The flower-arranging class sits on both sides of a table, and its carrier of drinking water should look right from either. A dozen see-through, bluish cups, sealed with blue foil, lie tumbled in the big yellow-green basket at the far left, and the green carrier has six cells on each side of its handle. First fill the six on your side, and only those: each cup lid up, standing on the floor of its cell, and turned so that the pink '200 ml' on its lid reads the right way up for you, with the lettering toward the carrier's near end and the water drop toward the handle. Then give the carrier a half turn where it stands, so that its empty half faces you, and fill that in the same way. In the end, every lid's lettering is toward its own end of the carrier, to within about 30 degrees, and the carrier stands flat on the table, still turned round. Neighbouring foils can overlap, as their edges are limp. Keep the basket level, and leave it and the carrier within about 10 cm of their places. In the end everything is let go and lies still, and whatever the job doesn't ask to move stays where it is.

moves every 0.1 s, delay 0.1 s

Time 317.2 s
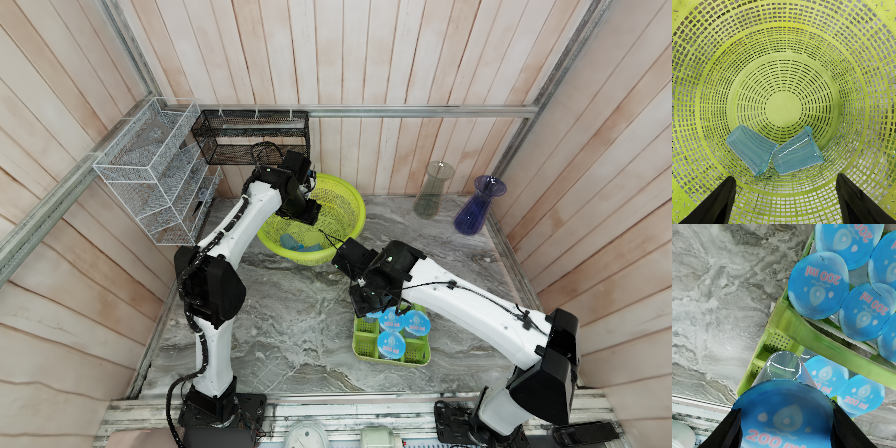C551 R520660319500598520595493529057 L475653384514592537593500464071

R502503494496505505490
R502503493496503503490
R502502491497502502490
R502502491497501502490
R502502491497501502490
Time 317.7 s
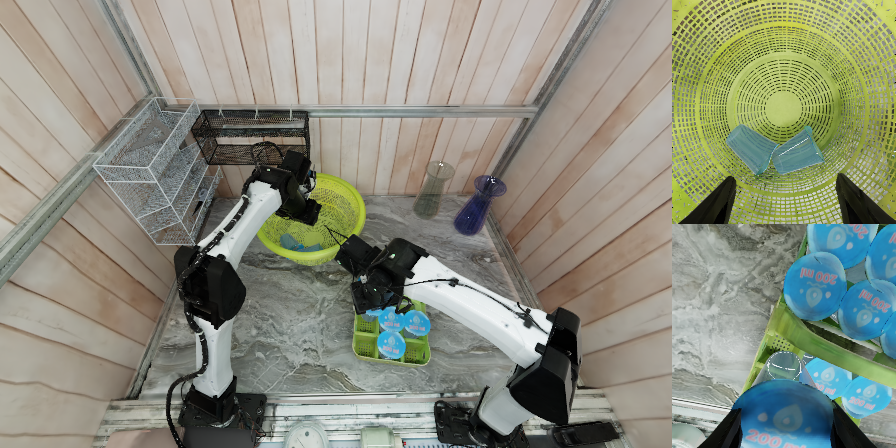C551 R521660320499598519597496524057 L475653384514592536593500464071

R502502492497500502490
R501501493497500502490
R500500495
R501501497
R501501499
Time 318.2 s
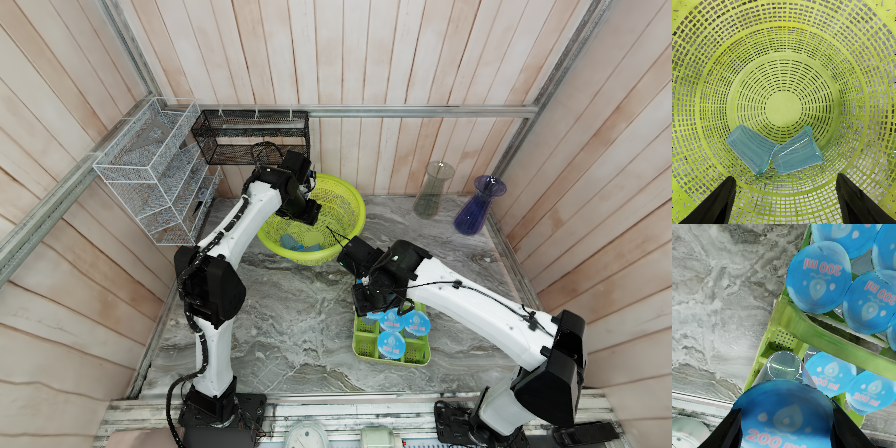C551 R521660318497598517597499524057 L475653384514592536593500464071

hold
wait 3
R501501500 L499501501499498500500
L498503502499495500500
R501504501 L496509504497490501500
R502506501 L494514508495485501500
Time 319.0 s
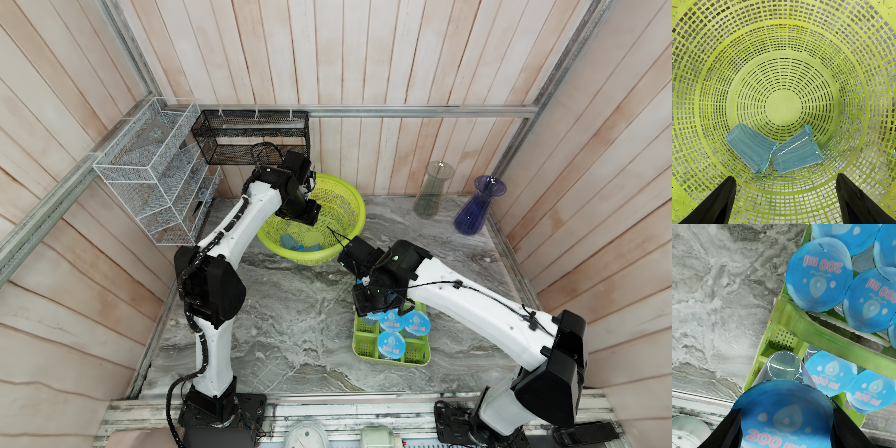C551 R521661318497599516597499523057 L475654384514592536594499466071

R502509502 L491521510494479502500
R500511503 L489523511493476503500
R498512503 L486523509493473504495
R497512503 L485522509494472505495
R496511504 L483522507495471505500
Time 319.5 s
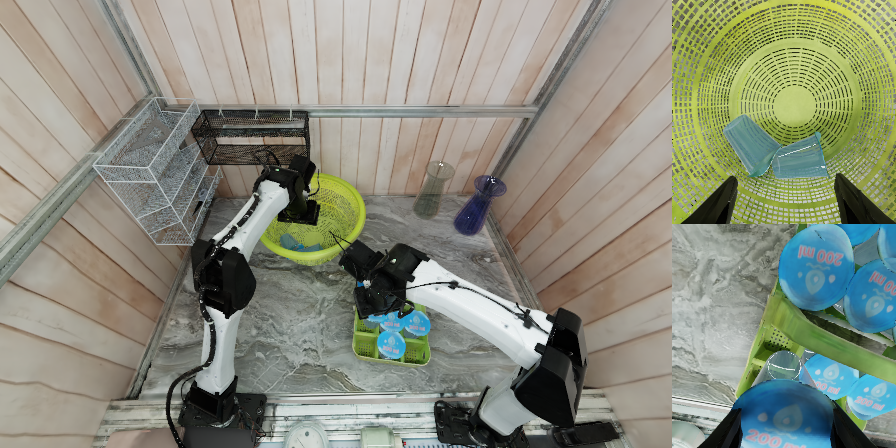C551 R523665318498599515597498523057 L472662387504595530599499488068

R495510505 L481523506495471506500
R494509506 L481524505496470507500
R494509506 L480524505497470508500
R495511505 L479524504498471508500
R496514504 L479523503499472509500
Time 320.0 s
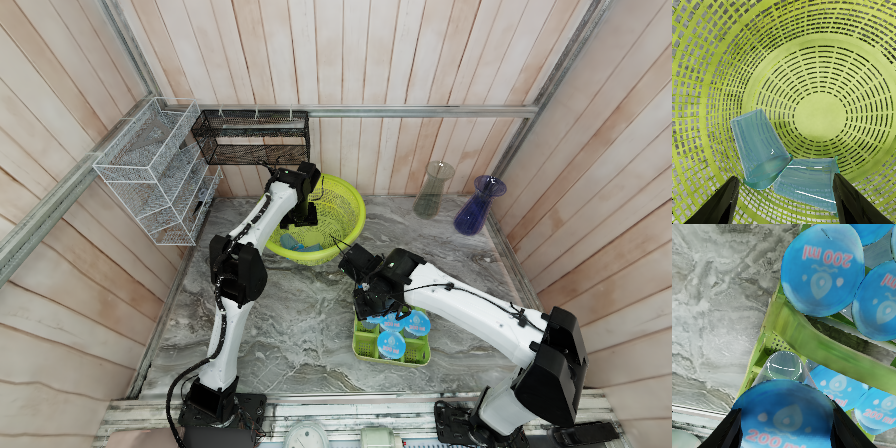C551 R522668319497599516597499522057 L468671389490597523598505520067

R497512503 L483515502500479507500
R497515503 L484513502500483506500
R497517503 L486512502500486506500
R498517502 L487510503501489505500
R497516503 L488511503500492505500
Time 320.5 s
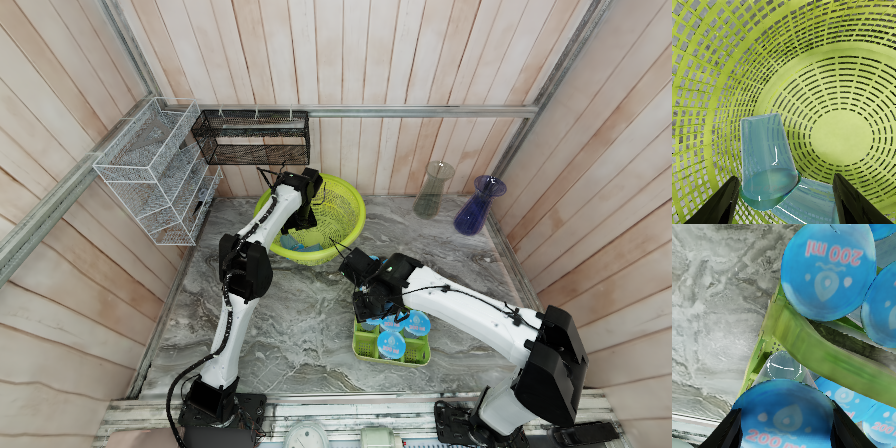C551 R522672318497599516597499522057 L465677390481596519591510541067

R496514504 L489510502500494504500
R496514504 L490511502500496504500
R497515503 L491513502499497504500
R498514502 L491511502499497503500
R498515502 L492509503500497503500
